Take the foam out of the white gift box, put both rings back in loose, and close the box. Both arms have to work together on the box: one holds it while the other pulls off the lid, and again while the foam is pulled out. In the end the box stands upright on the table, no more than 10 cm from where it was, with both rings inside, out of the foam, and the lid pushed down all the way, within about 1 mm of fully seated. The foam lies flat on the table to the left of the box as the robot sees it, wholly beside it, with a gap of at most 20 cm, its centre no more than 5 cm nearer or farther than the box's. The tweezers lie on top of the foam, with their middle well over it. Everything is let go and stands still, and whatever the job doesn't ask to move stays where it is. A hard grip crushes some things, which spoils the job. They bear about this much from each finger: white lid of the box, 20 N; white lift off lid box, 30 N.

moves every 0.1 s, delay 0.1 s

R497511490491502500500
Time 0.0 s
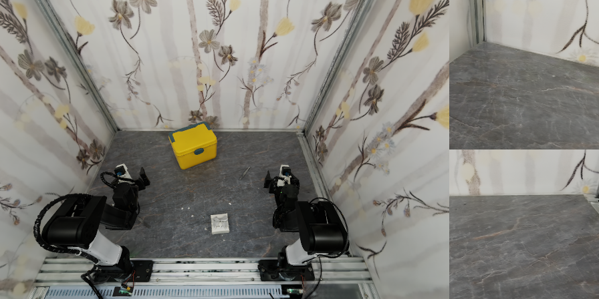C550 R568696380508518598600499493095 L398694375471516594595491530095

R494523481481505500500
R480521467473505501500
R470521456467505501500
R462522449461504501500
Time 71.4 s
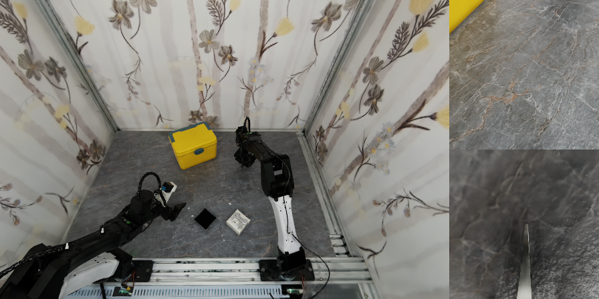C550 R531724406501598518581510442035 L452702348555552566577500436087

R502512500
R501512500500500498494
R501512500500500498494
R500512500500500498489
R499512501500500499489
R498511501500500499489
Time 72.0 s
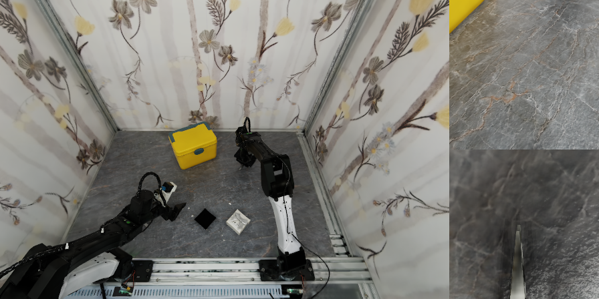C550 R533724406503598518581508442021 L452702348555552566577500436087

R497511502500500500489
R497511501500500500491
R497510501500500500493
R497510500499500500495
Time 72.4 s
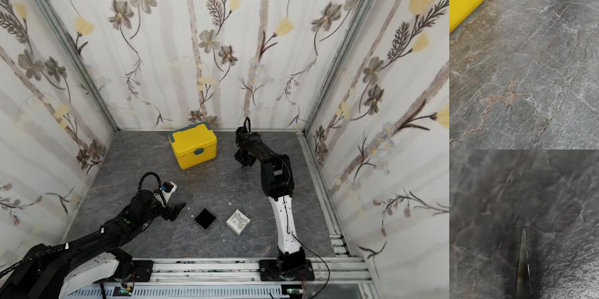C550 R533724407503598519581508442009 L452702348555552566577500436087

R497510500499500501495
R497510500499500501495
R497510499499499500504
R497510499
R497510499
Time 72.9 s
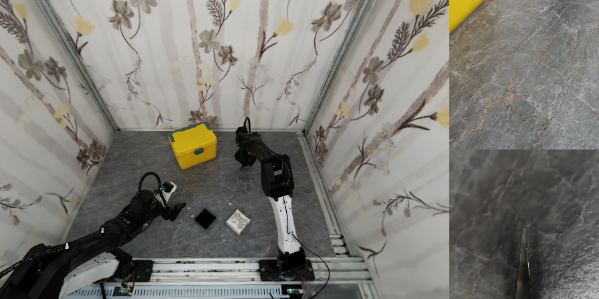C550 R533724407503598519581508442008 L452702348555552566577500436087

R497510499
R497510499
R497510499
R497510499
R497510499
R498501495497500500500
R499491491495500499500
R497478488496501500500
R494464487497501500500
R484451476499502500500
R475438468502502501500
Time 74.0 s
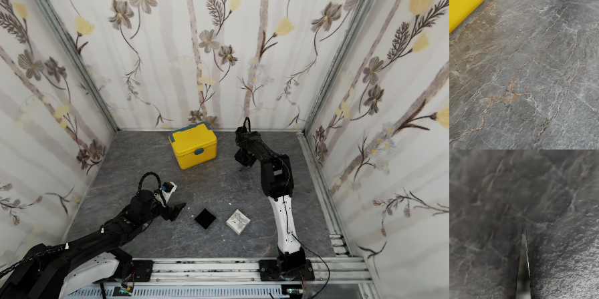C550 R533723404504599515581505442008 L452702348555552566577500436087

R465432457505501502500
R461428448507499502500
R461441442507498502500
R462457440506496501500
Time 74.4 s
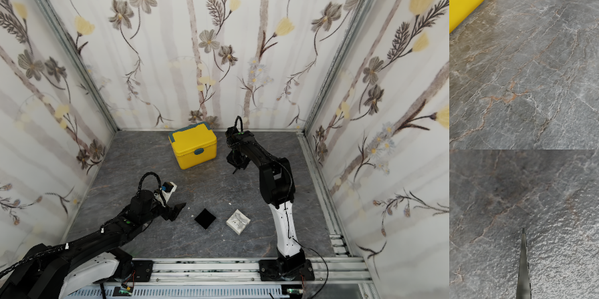C550 R520711391502599516583507445008 L452702348555552566577500436087

R464472437504496501500
R465478438504496501500
R464478439505496501500
R464476440506496502500
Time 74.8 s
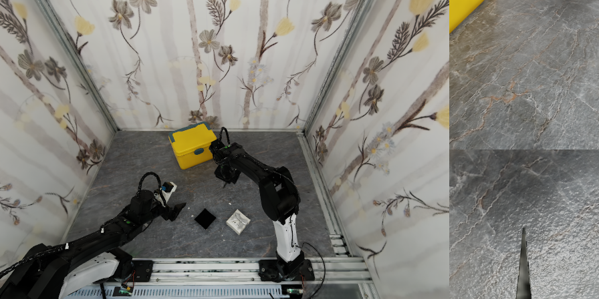C550 R506708366501599514589505454008 L452702348555552566577500436087

R464475442506496502500
R466476443506496502500
R470477449505497502500
R474479453505497502500
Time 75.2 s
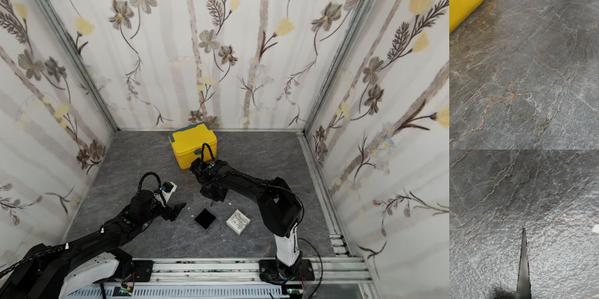C550 R492707346500599515593506464008 L452702348555552566577500436087

R479480462505498502500
R483480467505498502500
R488482477505499503500
R491485484505500503500
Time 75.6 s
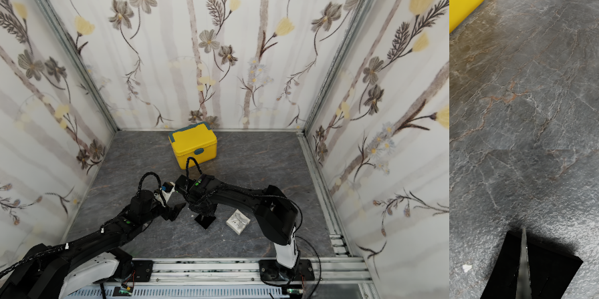C550 R484708334499599515595506470008 L452702348555552566577500436087

R498489492504501502500
R502490497504501502500
R504488500504501502500
R503486501504501502500
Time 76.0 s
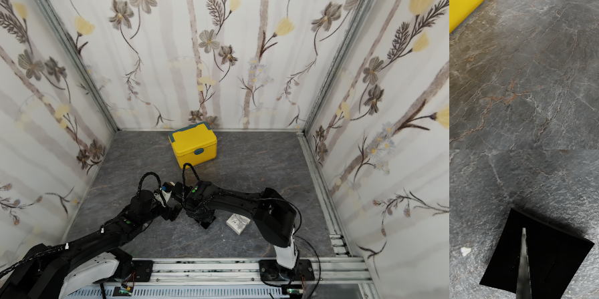C550 R483711330499599515596506472008 L452702348555552566577500436087

R501482502504501502500
R501480502504501502500
R502480502504501502500
R502480502504501502500
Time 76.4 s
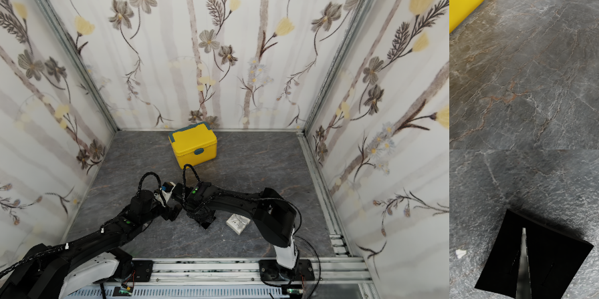C550 R483711331498599516596506472008 L452702348555552566577500436087

R502481501503501502500
R501485501502501502500
R500491500
R499496501
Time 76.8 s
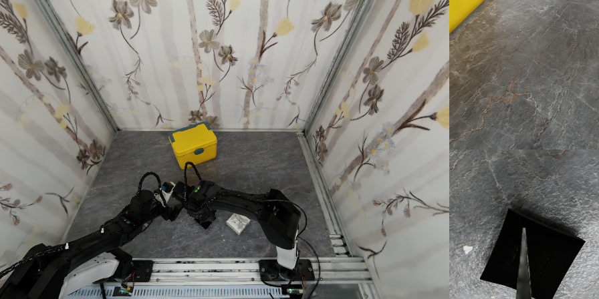C550 R484706331497598518595509471008 L452702348555552566577500436087

hold
hold
hold
hold
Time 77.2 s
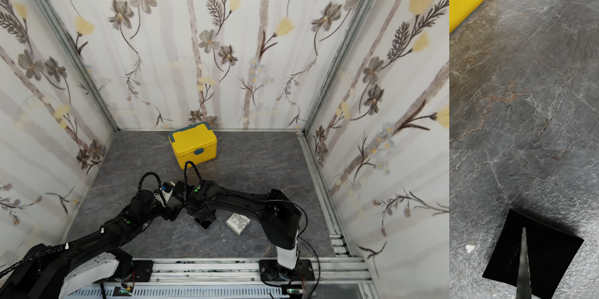C550 R484706331497598518595509471008 L452702348555552566577500436087

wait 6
R496510502501500501500
R493519504502500503500
R496528503
R502536501
R504535500499500498500
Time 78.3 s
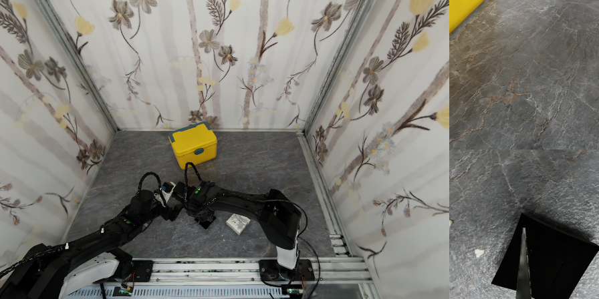C550 R483710332494598520595512471008 L452702348555552566577500436087

R503531500
R504529499499500497500
R508529497498500496500
R508525497498500495500
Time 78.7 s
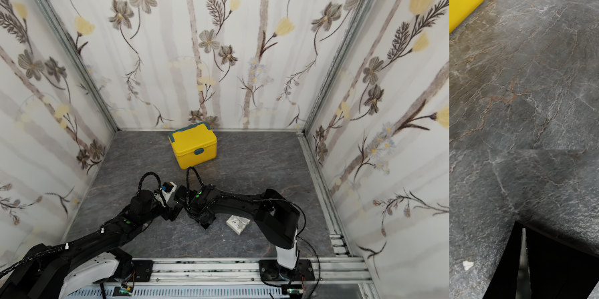C550 R482715332493598520595513471008 L452702348555552566577500436087

R508520498498500495500
R507517498498500496500
R507515498498500496500
R507515498498500496500
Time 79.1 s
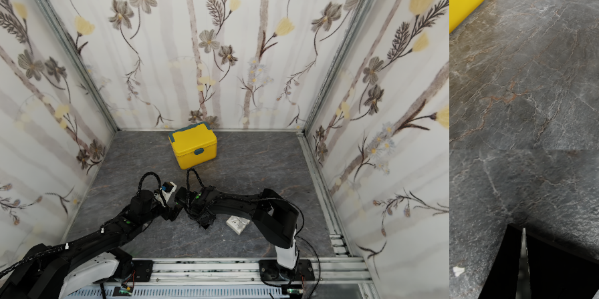C550 R483716332494598520595512471008 L452702348555552566577500436087

R507515498498500496500
R507514498498500496514
R505509498499500498514
R502503499500500499510
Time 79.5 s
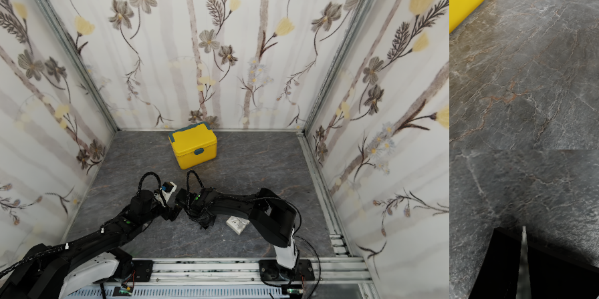C550 R484720331497598519595509471021 L452702348555552566577500436087

hold
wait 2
R504491499499500498500
R508482496498500497500
R507470497498500497519
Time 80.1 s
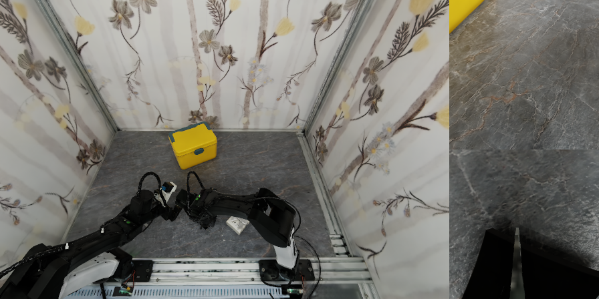C550 R485720330499598518595507471021 L452702348555552566577500436087

R504459498499500498519
R499455500501500501510
R498456500501500503500
R499464500502500503500
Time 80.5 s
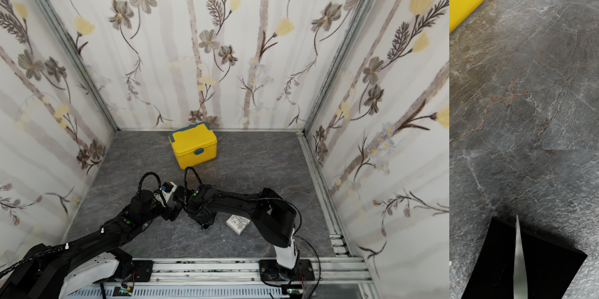C550 R485713331500599517595505471040 L452702348555552566577500436087

R498470501502500503500
R498477501502500503500
R499481501502500503500
R499483501502500503500
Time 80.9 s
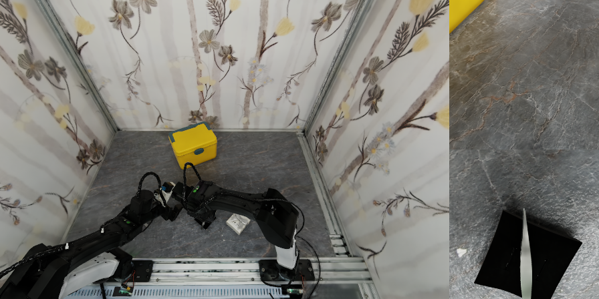C550 R485708331500599517595506471040 L452702348555552566577500436087

R499483501502500503500
R499483502502500503500
R498483502502500503500
R498485502502500503500
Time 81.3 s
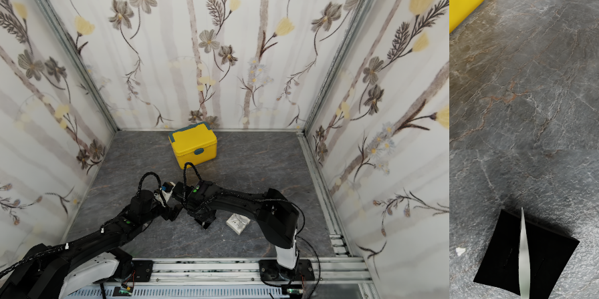C550 R485706331499598517595506471040 L452702348555552566577500436087

R498490501
R500497500
hold
R500502500
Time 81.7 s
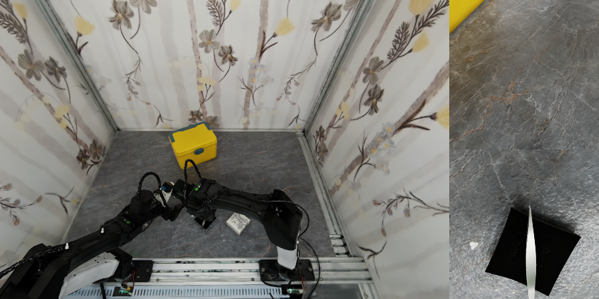C550 R484703331497598519595509471040 L452702348555552566577500436087

R500502500
R499502500
R499502500
R500502501
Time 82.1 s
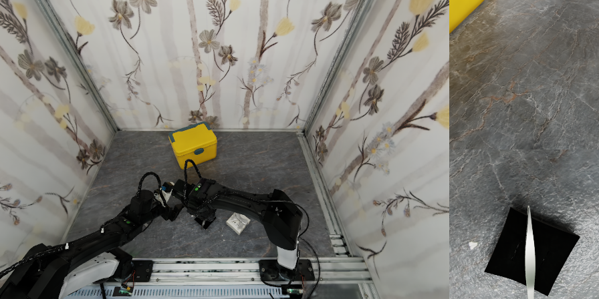C550 R484703331497598519595509471040 L452702348555552566577500436087

hold
R500502500
hold
hold
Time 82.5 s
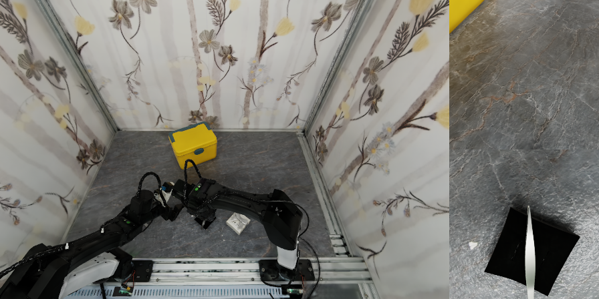C550 R484703331497598519595509471040 L452702348555552566577500436087

hold
hold
hold
hold
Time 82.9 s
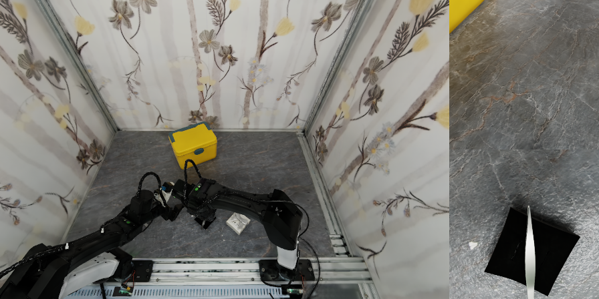C550 R484703331497598519595509471040 L452702348555552566577500436087

done
